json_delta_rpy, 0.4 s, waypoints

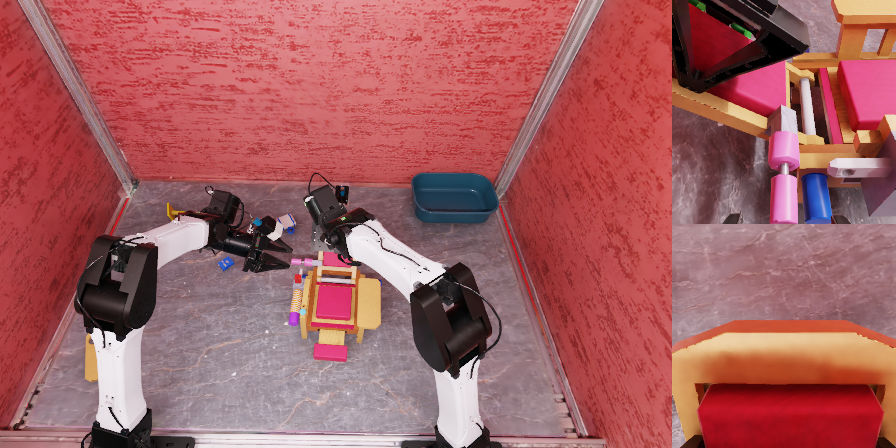R 443 -75 129, 58 -3 -81, -6 -100 0, 69. L 399 52 106, -6 -92 -39, -100 7 0, 38. Camera -117 -55 872, 63 -1 -78, 1 -100 2

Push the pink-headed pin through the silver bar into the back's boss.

{"right": {"position": {"x": -0.1, "y": 0.0, "z": 0.1}, "rotation": {"roll": 0.0, "pitch": -0.1, "yaw": 0.0}, "grip": 0.66}, "left": {"position": {"x": 0.5, "y": -11.7, "z": -13.0}, "rotation": {"roll": 0.1, "pitch": 0.4, "yaw": 0.3}, "grip": 0.43}}
